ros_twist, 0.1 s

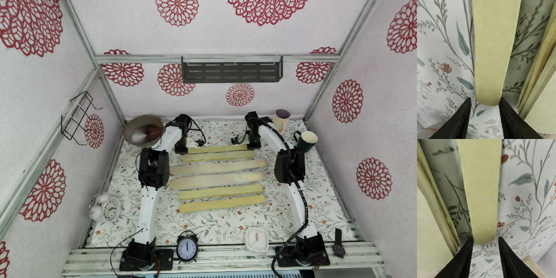R 541 -186 19, 24 -2 -97, 97 3 23, 43. L 522 198 18, 23 4 -97, -97 -5 -23, 43. Camera -119 70 892, 63 -2 -77, -3 -100 0

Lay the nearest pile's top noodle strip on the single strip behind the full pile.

right_twist: {linear: {x: 0.003, y: -0.018, z: 0.016}, angular: {x: -0.02, y: 0.01, z: -0.03}}
right_gripper: {position: 0.050}
left_twist: {linear: {x: -0.005, y: 0.014, z: 0.016}, angular: {x: 0.00, y: 0.00, z: 0.00}}
left_gripper: {position: 0.050}
